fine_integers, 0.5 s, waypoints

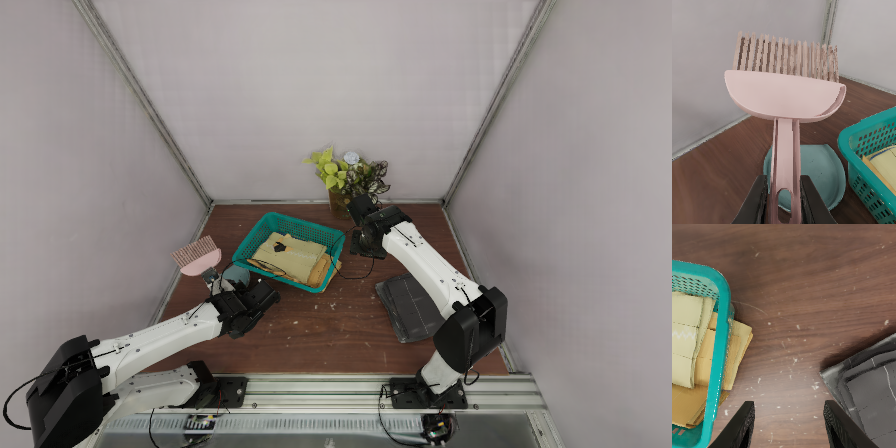R 350 -148 191, 35 1 -93, -16 -98 -7, 49. L 252 297 161, 67 69 -27, 72 -70 -1, 21. Camera -54 -64 798, 65 1 -76, 0 -100 -1
34971,-14831,19103,-30369,2654,-5552,4935,25168,29707,16132,-20110,-8338,-15209,2062

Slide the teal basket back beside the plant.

36444,-5487,13988,-30412,5491,-832,4964,25168,29707,16132,-20110,-8338,-15209,0
